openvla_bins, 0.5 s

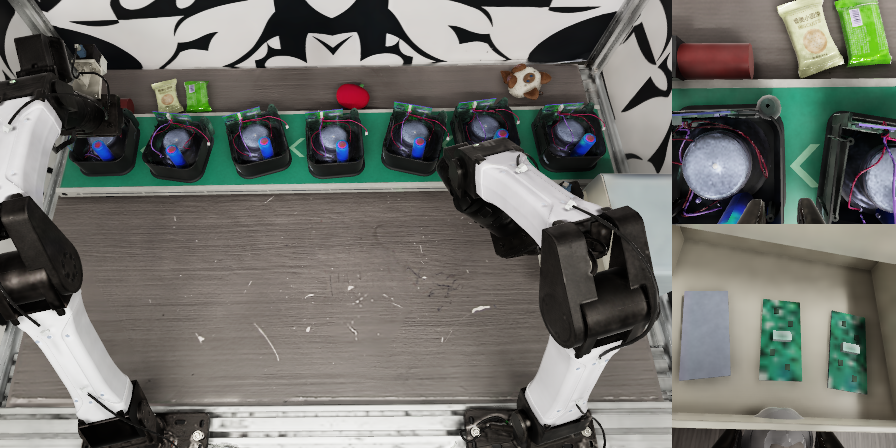R 334 25 844, 71 35 60, 6 83 -55, 35. L -408 -187 910, 3 -8 100, 100 -1 -3, 16. Camera 881, -2 -41 -91

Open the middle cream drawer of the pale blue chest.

118 129 128 129 124 131 73 128 128 128 128 128 128 50
